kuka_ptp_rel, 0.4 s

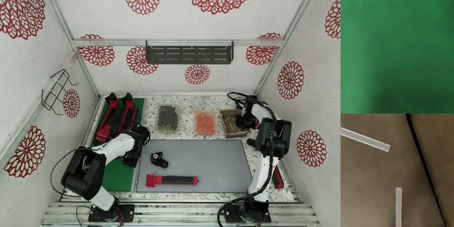R joints -11 128 100 -55 0 6, 456 -394 33, 16 -5 -99, -29 -96 0, 15. L joints -24 92 53 -55 -14 -104, 237 244 46, 5 25 -97, 98 -20 0, 54. Camera -133 32 892, 63 1 -77, 0 -100 -1

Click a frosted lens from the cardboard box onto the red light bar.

R: PTP_REL {A1 -0.05, A2 1.11, A3 -0.60, A4 1.67, A5 0.00, A6 -0.04}
R: GRIP(13.5)
L: GRIP(13.4)
